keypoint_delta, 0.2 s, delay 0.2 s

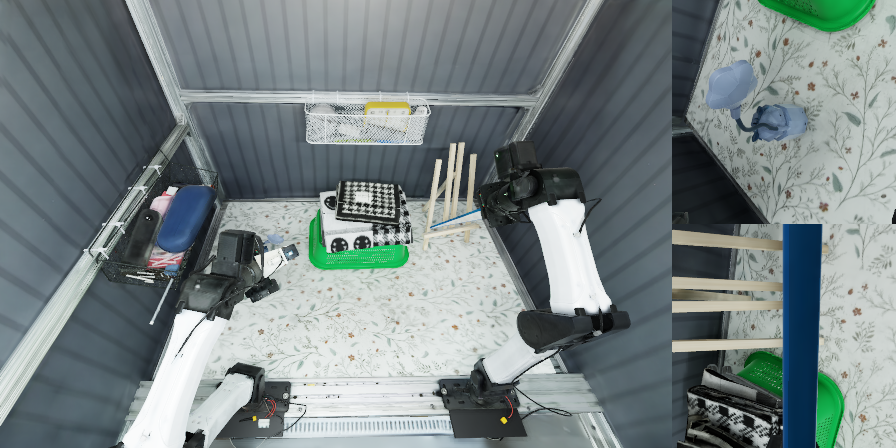R 395 515 495, 16 82 54, 19 51 -84, 6. L -184 598 376, 5 73 69, 44 60 -67, 88. Camera 864, 1 76 65, 100 -1 0

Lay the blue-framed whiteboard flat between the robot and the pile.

R499503509503503495501496505 L500500500502503497498497503
